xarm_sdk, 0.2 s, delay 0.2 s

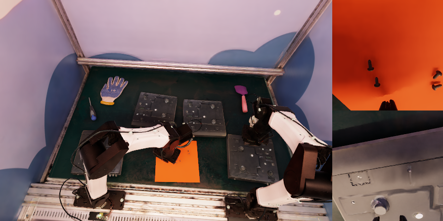R 261 -319 85, -1 0 -100, -25 -97 0, 18. L 182 44 29, -2 1 -100, -43 -90 0, 4. Camera -92 43 851, 55 2 -84, 6 -100 2
right.set_servo_cartesian([261.2, -318.8, 84.6, -180.0, 0.8, -14.4])
right.set_gripper_position(158)
left.set_servo_cartesian([182.0, 44.0, 28.9, -180.0, 1.5, -25.2])
left.set_gripper_position(34)

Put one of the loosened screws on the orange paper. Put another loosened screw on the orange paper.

right.set_servo_cartesian([276.0, -390.4, 95.4, -179.9, 0.2, -19.5])
right.set_gripper_position(171)
left.set_servo_cartesian([181.1, 42.1, 20.6, -179.7, 1.5, -26.0])
left.set_gripper_position(173)
